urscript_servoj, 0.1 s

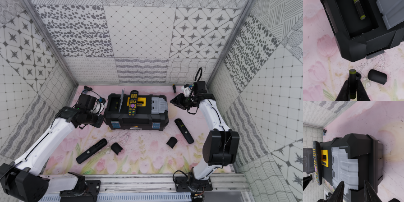R joints -4 96 83 -45 -41 20, 411 -221 213, 42 63 -65, -4 -70 -71, 30. L joints -20 77 73 -59 -2 7, 306 206 205, 41 -14 -90, -41 -91 -5, 9. Camera -86 -51 896, 60 -4 -80, -3 -100 2
servoj([-0.0749, 1.6761, 1.4410, -0.7935, -0.7218, 0.3511]) # right
rq_move(172) # right
servoj([-0.3406, 1.3486, 1.2752, -1.0215, -0.0281, 0.1150]) # left
rq_move(229) # left

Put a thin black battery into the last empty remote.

rq_move(173) # right
servoj([-0.3110, 1.1765, 1.0976, -0.9247, 0.0444, 0.2376]) # left
rq_move(255) # left
